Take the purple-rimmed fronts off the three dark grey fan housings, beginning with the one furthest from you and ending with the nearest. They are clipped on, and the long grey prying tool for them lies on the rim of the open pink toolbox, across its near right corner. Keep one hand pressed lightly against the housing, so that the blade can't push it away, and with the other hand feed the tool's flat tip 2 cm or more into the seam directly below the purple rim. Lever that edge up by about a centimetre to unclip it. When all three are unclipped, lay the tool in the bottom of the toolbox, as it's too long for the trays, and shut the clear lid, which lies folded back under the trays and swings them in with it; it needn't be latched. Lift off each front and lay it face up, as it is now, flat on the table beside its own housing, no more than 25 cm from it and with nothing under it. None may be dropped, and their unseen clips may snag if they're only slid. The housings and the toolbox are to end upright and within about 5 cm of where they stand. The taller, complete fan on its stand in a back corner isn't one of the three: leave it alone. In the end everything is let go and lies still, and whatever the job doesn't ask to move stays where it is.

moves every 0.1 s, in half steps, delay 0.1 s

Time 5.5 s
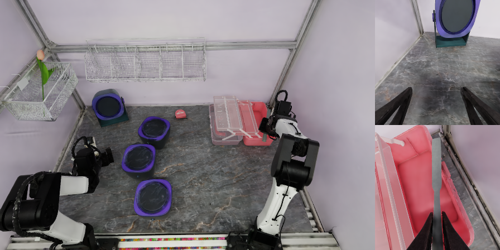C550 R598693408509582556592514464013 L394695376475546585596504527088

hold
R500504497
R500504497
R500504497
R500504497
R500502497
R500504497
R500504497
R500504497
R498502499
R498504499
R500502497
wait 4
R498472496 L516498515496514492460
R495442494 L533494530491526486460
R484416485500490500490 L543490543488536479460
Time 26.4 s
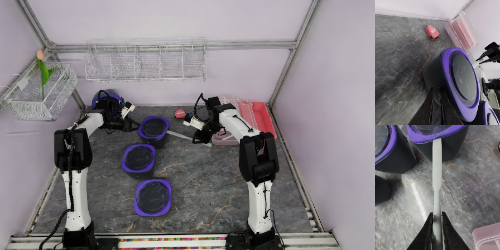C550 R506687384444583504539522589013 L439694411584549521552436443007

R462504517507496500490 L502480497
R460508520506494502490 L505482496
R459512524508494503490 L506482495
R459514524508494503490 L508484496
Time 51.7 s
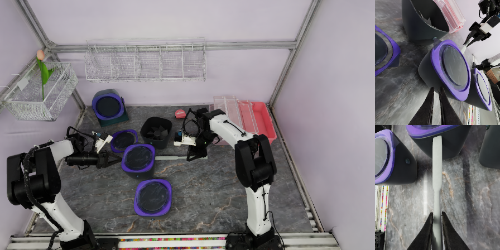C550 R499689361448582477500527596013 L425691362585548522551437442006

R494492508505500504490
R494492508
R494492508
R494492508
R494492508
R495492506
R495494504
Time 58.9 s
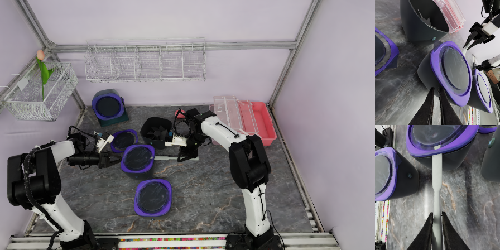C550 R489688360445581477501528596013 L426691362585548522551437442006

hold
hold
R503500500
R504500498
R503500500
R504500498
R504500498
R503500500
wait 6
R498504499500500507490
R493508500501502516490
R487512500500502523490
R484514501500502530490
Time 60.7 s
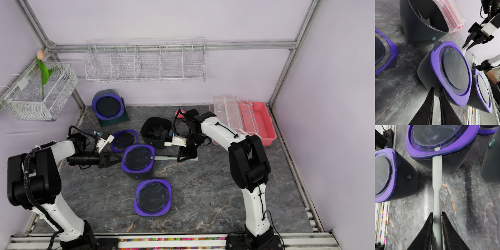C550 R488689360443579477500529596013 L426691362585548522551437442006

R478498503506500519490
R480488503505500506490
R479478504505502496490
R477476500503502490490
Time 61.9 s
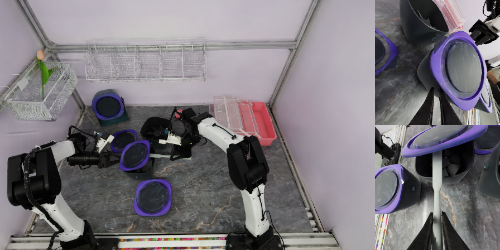C550 R481686360437574478498527596013 L426690362585548522551437442006

R510514500499502494490
R506508502
R503504500
hold
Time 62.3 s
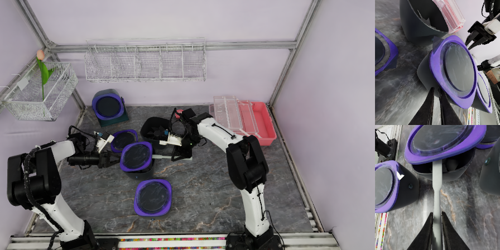C550 R482687360439576478499527596013 L426690362585548522551437442006

hold
hold
hold
R499496502
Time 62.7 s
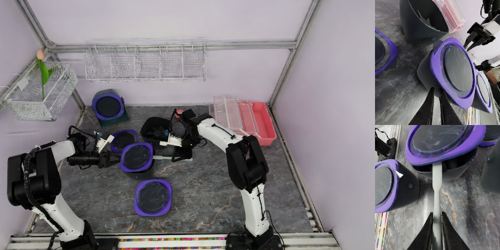C550 R483688360440577478500528596013 L426690362585548522551437442006

R500496500
R500496500
R498496499
R498494499
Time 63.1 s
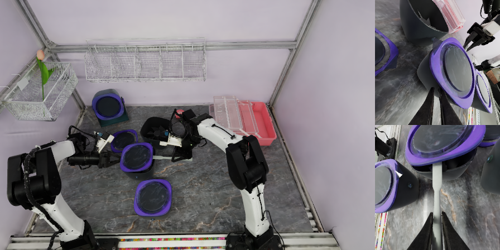C550 R482688360440577478499527596013 L426690362585548522551437442006

R498494499
R500494500
R500494500
R500494500
R498494499
R498494499 L470502497499500502540
R498496499 L438502496498500499540
R500496500 L420502493497500500522
R500496500 L439500481487492490500
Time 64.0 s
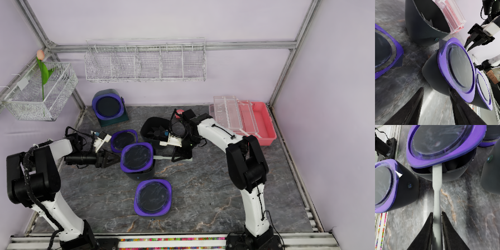C550 R482688360440577478499527596013 L421691363585548523552437442045

R500496500 L470496467479486482500
R491494498498498499490 L491492458472480474500
R484490501499498494490 L498492456468474469500
R479488504500498493490 L502488454464468465500
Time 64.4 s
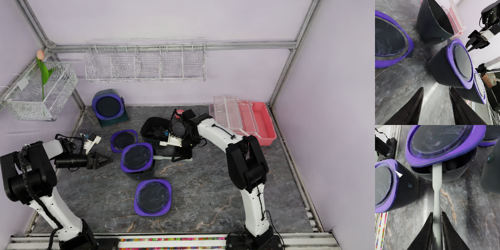C550 R482688360440577478500528596013 L414691360586544527551429451045

R474494505500498490490 L503480460465466466500
R474512501497498488490 L507470468470464467500
R478526499494500485490 L506468475471464468500
R480534500494500485490 L510472477471464468500
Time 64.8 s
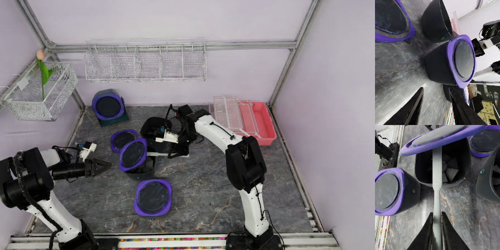C550 R478683360439577479498526597013 L415691353587535534545414474045

R480534503497502488490 L508476479470464467500
R485530504498502489490 L507478480472464471500
R492528504499500492490 L505478486475468474500
R494526508500500493490 L503480490480472477500
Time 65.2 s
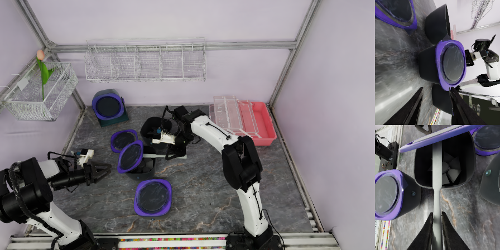C550 R476684360442578477499528596013 L417689348585529544534406495045

R496526509500500493490 L498484499488482483500
R496526509500500493490 L498488496486482485500
R496526509500500493490 L499488494486482485500
R497522508500500493490 L505488486485480484500
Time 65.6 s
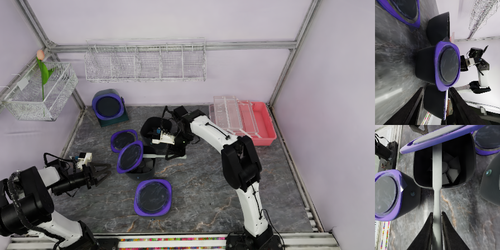C550 R476685360442578477499528596013 L418687347583526550526404506045

R498514503 L503486490486482485500
L500488497491486488500
L496490502496490492500
L496494502498494496500
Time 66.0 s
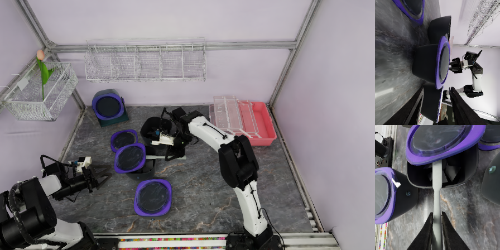C550 R476688361445580477500528596013 L419686345581524554519403515045

L497494500
L496494499
L496494499
L498496499
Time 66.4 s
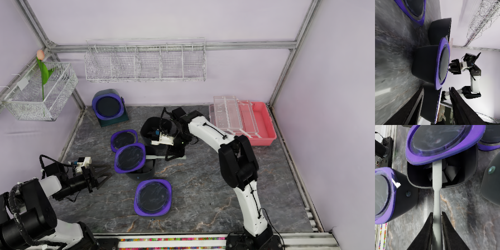C550 R476688361445580477500528596013 L419686346580524555517403517045

hold
hold
hold
hold
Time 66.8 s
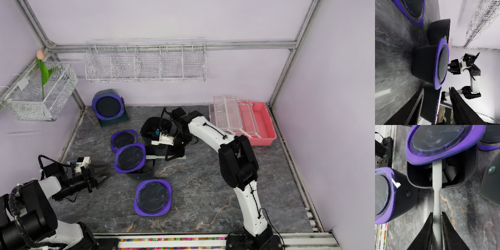C550 R476688361445580477500528596013 L419685345580523556517403516045

hold
L513506512
L528510526
L536508532
L528502539
L517496548505494506500
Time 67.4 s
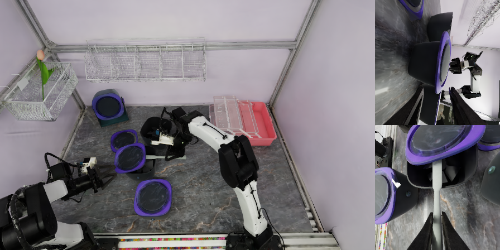C550 R476688361445580477500528596013 L424687346582522553515403517045

L514496548505492506500
L507496538504492508500
L498502529502490507500
L492496521501490506483
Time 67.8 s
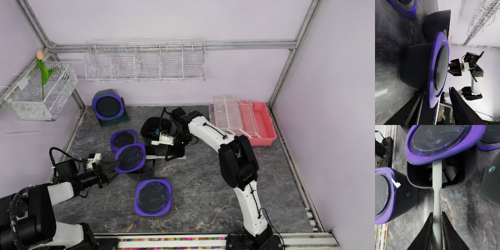C550 R476688361445580477500528596013 L428686350582521553516402515045

L492490517501492506483
L493484512501494506462
L492478511501496506472
L490476510501496506489
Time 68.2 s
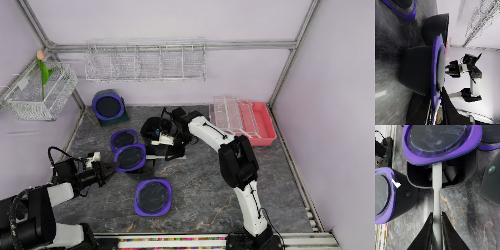C550 R476688361445580477500528596013 L428683351582520554515402513008

R497496500 L488496506490492507500
R498496499 L488492506490492507500
R498496499 L487482508492492507500
L487472510495492506496
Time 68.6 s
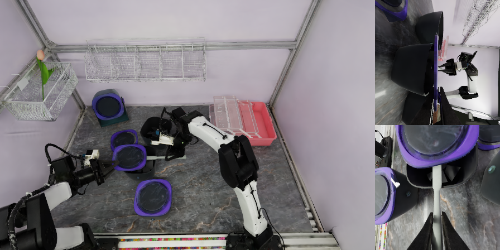C550 R476688361445580477500528596013 L428679350582520554515402514005

L488462513500494507496
L489468514501494508496
L489480514502494507496
L490492513502494507496
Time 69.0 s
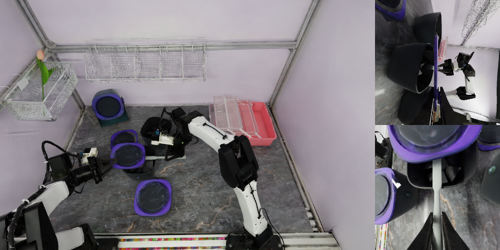C550 R476688361445580477500528596013 L427675350581521554515402516005

L490496513501496506496
L489496514502496507496
L489494514502496507496
L491494516504496508496
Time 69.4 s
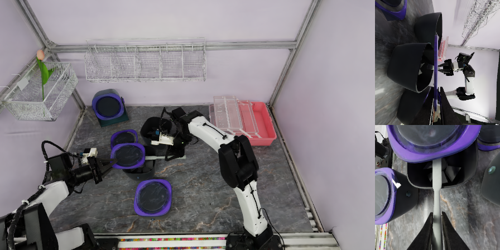C550 R476688361445580477500528596013 L427675350581522554515403517005

L493496512504496505496
L495500506
hold
hold
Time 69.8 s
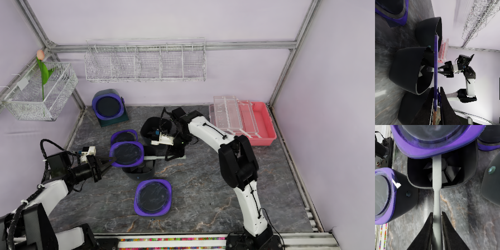C550 R476688361445580477500528596013 L426675352579524556517403516005

hold
hold
hold
hold
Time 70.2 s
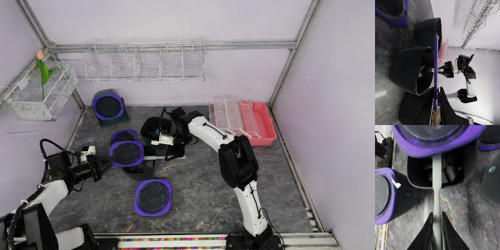C550 R476688361445580477500528596013 L426674352579523556518403515005

hold
hold
R530498500 L480502493498490499496
R561496499 L457502487498480499496
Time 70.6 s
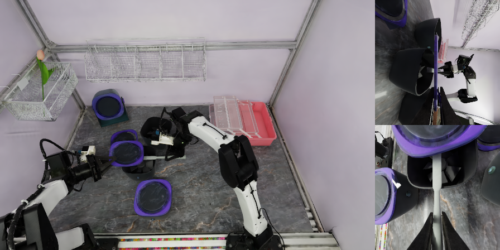C550 R476688361444580477500528596013 L426674352579523557518403515005

R584496495 L443502482498474499496
R601498496 L445502476498472499496
R602504494 L449506471497474498496
R595510487495496496490 L452508471497474498496
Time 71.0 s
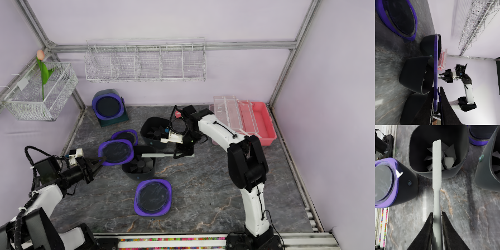C550 R487685362443580480501525597013 L415673351568523569516403517005

R594512475494494495490 L450510473495474496496
R592512467494494495490 L455512473496474495496
R587512461495494496490 L461514475498476496496
R581512446495494496490 L467518478498474496496
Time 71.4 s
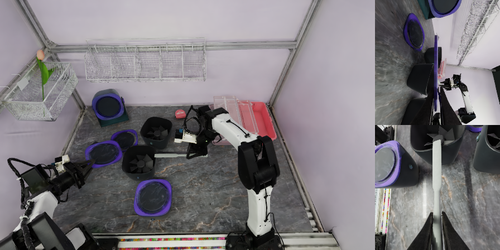C550 R501685361444580480501525597013 L405674348555523580513403520005

R573516433495494496490 L469518482500474497496
R568520423494494498490 L468518486500472497496
R566522419494494498490 L467526490497480500496
R565522421495496496490 L468534493496488502496
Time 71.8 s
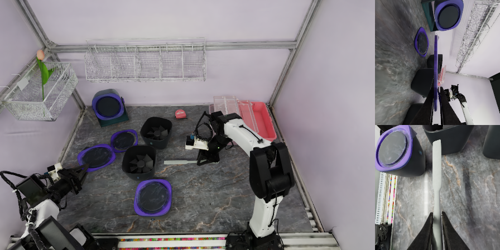C550 R512685351444580479500525597013 L399677345543523587508403522005

R557522428495496496490 L472538494496496502496
R549522422495496496490 L485548494495500504496
R544524415495494496490 L494548495498502506496
R541528409494494495490 L501550496500504507496
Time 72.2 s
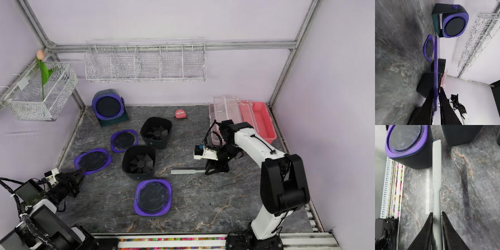C550 R519685341444580479499525597013 L394683345540526588506404526005

R536526409495496496490 L504556495500504507496
R528526416494498495490 L506556495500502507496
R524526425494498495490 L505548496500502510496
R519526439494498495490 L504538498500502510496
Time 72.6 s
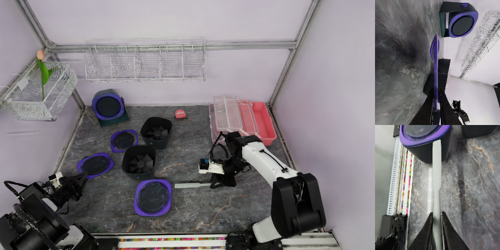C550 R523686328444580478497524597013 L394692344541528587506404528005

R516524452492498494490 L503526500501502508496
R512522467492498494490 L504528498501502506496
R511520478492500494490 L508530496
R510522480490500493490 L511530496
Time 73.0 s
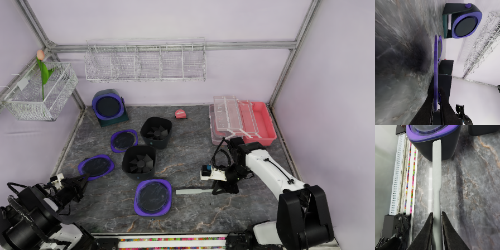C550 R524687324443580479497523597013 L393696345540529587508404528005

R510522480490500493490 L511524496
R510520480490500493490 L508520496
R510520480490500493490 L508520496
R509516484492500494490 L511524496
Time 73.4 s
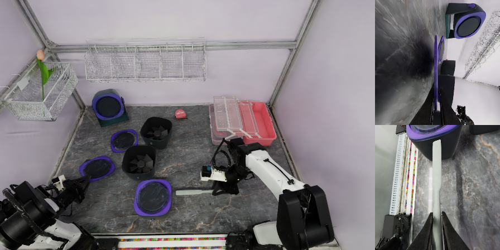C550 R524688323444580478497524597013 L393699345540529587509405528005

R507512490494500495490 L512522494
R505506494 L511516496
R504504495 L511508496
R501504496 L514508495
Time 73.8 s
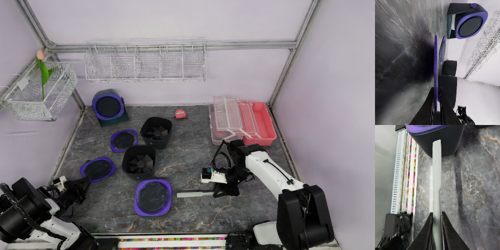C550 R525689322445580477497526597013 L393701345540529587509404528005

R501504496 L513508492
L513508492
L512508494
L508506496
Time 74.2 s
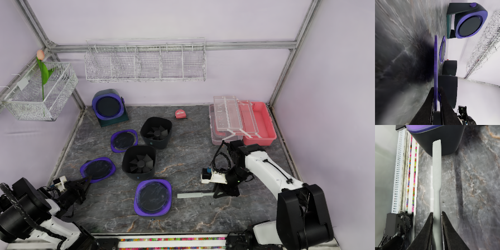C550 R525690321446580476497527596013 L393701345539529587510404527005

L508506496
L507504498
L507504498
L505504496
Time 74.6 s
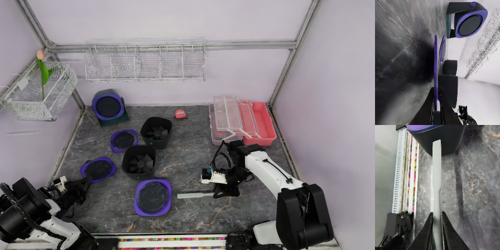C550 R525690321446580476497527596013 L394702344540529587511404527005

L502504497
L502504497
L502504497
L501504498
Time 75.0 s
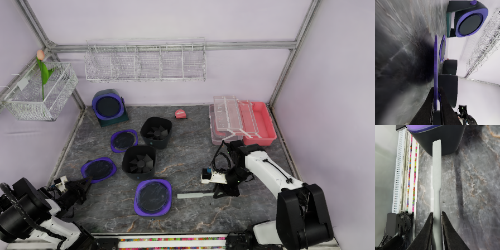C550 R525690321446580476497527596013 L394702344540529587511404527005

L501504498
L501504498
hold
L501504498
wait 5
R492500504496500502490 L500498500493498502514
R485500506493502502490 L500494503488498506513
R478498509489502504490 L501492506486500509521
R472492514492504507490 L492482514491502516511
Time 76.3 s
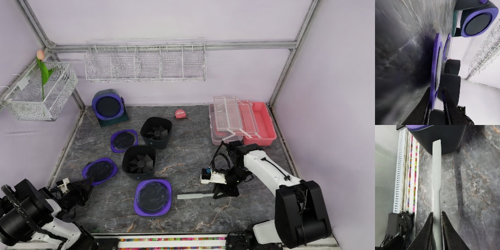C550 R525691320447580472497531595013 L396704343540535584508407535019

R477488518497504508490 L486480519492502517517
R481484518501504508490 L480480523496502519512
R485486516504502508490 L480478523497502520518
R488486516505502506490 L479476524497502520512
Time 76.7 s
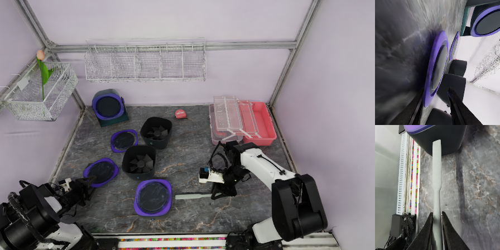C550 R523691320446578469498536593013 L398705343540546579510412546040

R488486516505502506490 L480474527499504522517
R488486516505500506490 L478476529498502523511
R489488514505500506490 L472478511501502518507
R493494510 L464480491504500515500
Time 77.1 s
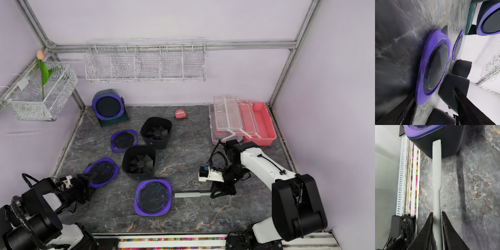C550 R522690322444578470498534594013 L399704344540553575515416552059

R496498502 L461480478508500513500
L462480471508502513500
L479476474514512515460
L495472476518520516460
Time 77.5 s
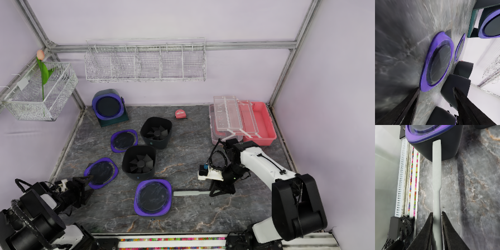C550 R522690322443577471498534594013 L395705339537556574514418555051

L519464484527534520466
L532454494538542523488
L540446500545548527494
L542444501548550526500
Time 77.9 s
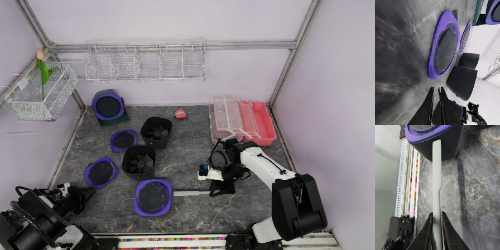C550 R522690322443577471498534594013 L400705332545556569524418551007

L546446499549552525500
L547446501549552525500
L547446501550550523500
L547448501550550523500
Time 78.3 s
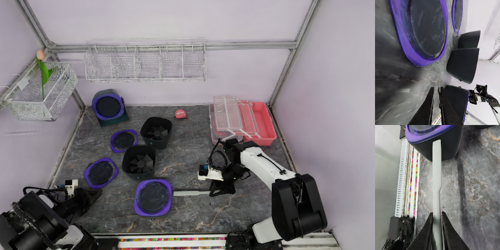C550 R522690322443577471498534594013 L409702329558552563540415533007

L546448502550548523500
L546448502552548521500
L546450502550546520500
L545452504550544517500
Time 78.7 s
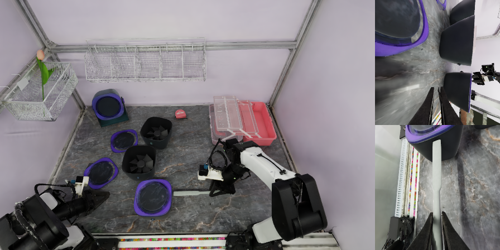C550 R522690322443577471498534594013 L419700325569549553552415510007

L545452504548544516500
L546452505548544513500
L548454503548542513500
L549454505546542512500
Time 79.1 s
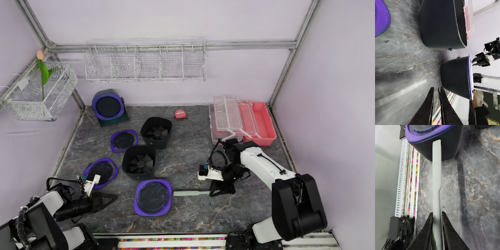C550 R522690322443577471498534594013 L428697321578549539558420485007

L545454507546538509500
L540458507541532506500
L530462513535526504500
L518466519530516500500
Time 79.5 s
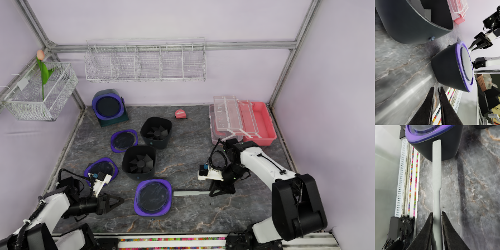C550 R522690322443577471498534594013 L436694317582550527557427463007

L516468522527512500500
L514468525527510500500
L515468524527512500500
L512470524527510500500
